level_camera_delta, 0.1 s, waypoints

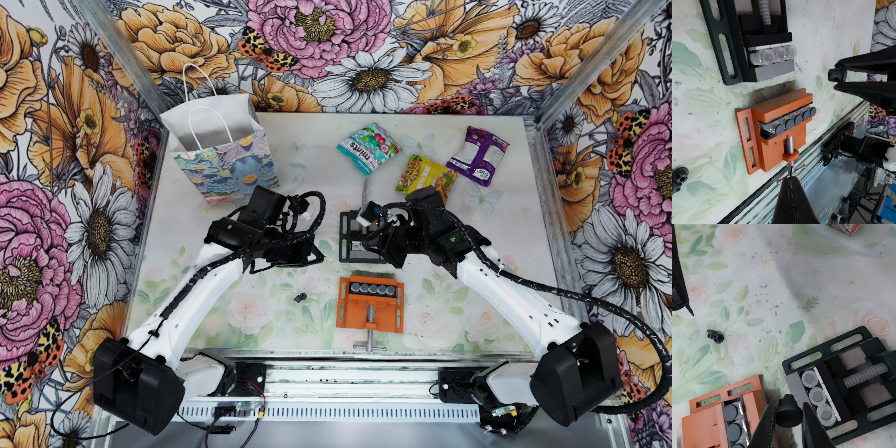R 86 766 240, -69 71 16, 40 19 90, 18. L -30 744 200, 70 72 -1, 71 -69 -13, 0. Camera 912, 1 94 35, 100 -1 0

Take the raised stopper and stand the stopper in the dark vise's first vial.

R520535519481513439496 L462533503518507562500
